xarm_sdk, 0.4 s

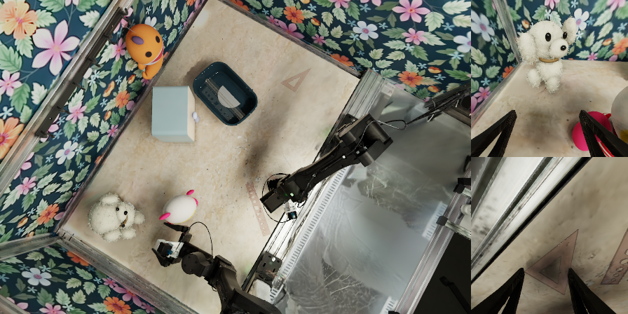R 108 -28 23, 0 -2 -100, 70 71 -1, 63. L 385 342 101, 95 13 -29, 12 -99 -3, 92. Camera 255 56 1088, 5 -9 -99, -86 -51 0
right.set_servo_cartesian([108.2, -28.4, 22.6, -179.2, 0.7, 135.2])
right.set_gripper_position(584)
left.set_servo_cartesian([384.7, 341.6, 101.0, -173.8, -72.9, 1.2])
left.set_gripper_position(849)

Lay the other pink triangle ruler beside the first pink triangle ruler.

right.set_servo_cartesian([108.1, -28.3, 35.5, -179.2, 0.8, 135.2])
right.set_gripper_position(537)
left.set_servo_cartesian([384.7, 341.6, 101.2, -173.8, -72.9, 1.2])
left.set_gripper_position(850)
